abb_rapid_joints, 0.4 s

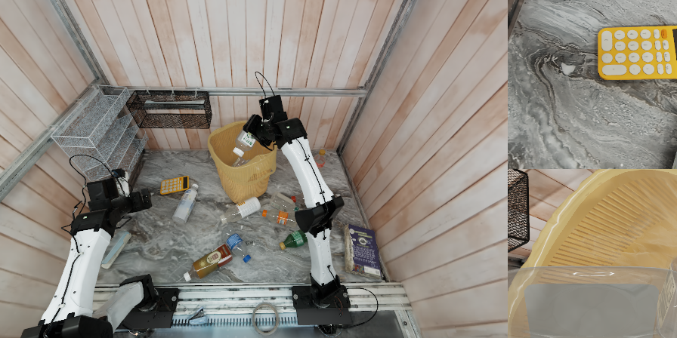R joints 25 123 150 -64 -6 51, 493 -65 365, 69 42 -59, -11 -74 -66, 61. L joints 12 56 53 -40 0 0, 292 366 225, 72 14 -68, 20 -98 1, 94. Camera -125 -57 882, 64 -2 -77, -2 -100 1
T_ROB_R: MoveAbsJ [24.8,122.6,150.2,-63.7,-5.6,50.8], vmax, fine, tool0;
T_ROB_R: g_MoveTo 60.9;
T_ROB_L: MoveAbsJ [11.6,56.0,53.4,-40.3,0.3,-0.1], vmax, fine, tool0;
T_ROB_L: g_MoveTo 94.3;

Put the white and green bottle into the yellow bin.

T_ROB_R: MoveAbsJ [28.5,133.5,150.2,-55.7,-1.5,8.4], vmax, fine, tool0;
T_ROB_R: g_MoveTo 55.8;
T_ROB_L: g_MoveTo 94.4;
